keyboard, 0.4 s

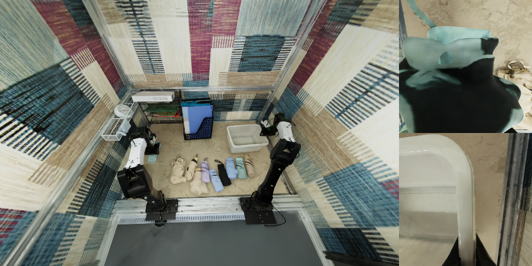R 513 768 602, -15 92 35, 99 13 8, 14. L -329 734 413, -1 98 19, 100 0 3, 47. Camera 889, -1 78 63, 100 1 0

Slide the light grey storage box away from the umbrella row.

R> d2 s1 x14 L> x14
